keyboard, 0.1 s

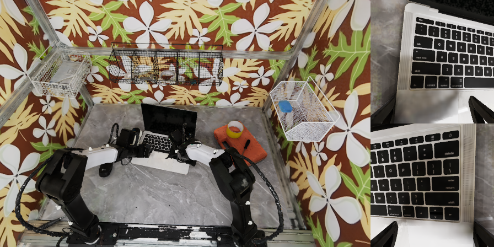R -12 865 447, -9 94 34, 95 18 -25, 94. L -226 862 485, 28 83 48, 96 -24 -15, 94. Camera 888, 0 79 61, 100 0 0

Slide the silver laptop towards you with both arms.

R> a1 s6 q1 x1 L> a2 s8 q1 x1
